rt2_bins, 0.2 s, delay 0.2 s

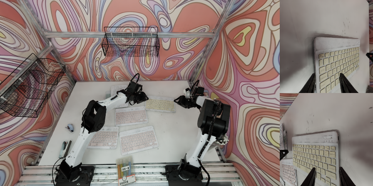R 458 -358 52, 50 51 -70, -11 -77 -63, 42. L 490 -107 50, 32 -63 -70, -10 -76 64, 43. Camera -53 -58 797, 63 -1 -78, -1 -100 0

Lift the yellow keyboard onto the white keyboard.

0 128 128 128 128 128 128 140 128 128 128 128 128 128 141
